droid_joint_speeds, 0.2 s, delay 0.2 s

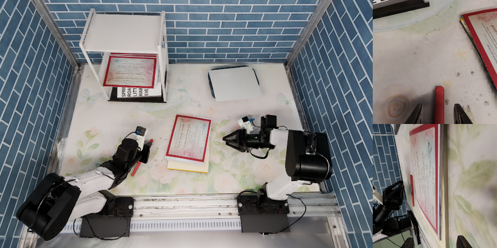R joints -6 96 34 -18 -64 12, 260 -185 61, 19 88 -44, -9 -43 -90, 43. L joints -31 68 9 24 -6 -6, 259 167 51, 73 -34 -59, -40 -92 3, 33. Camera -123 17 963, 46 -3 -89, -2 -100 2

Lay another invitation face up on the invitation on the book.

[0.00, 0.00, 0.00, 0.00, 0.00, 0.00, 0.54, 0.12, -0.04, -0.03, 0.30, -0.07, -0.50, 0.57]
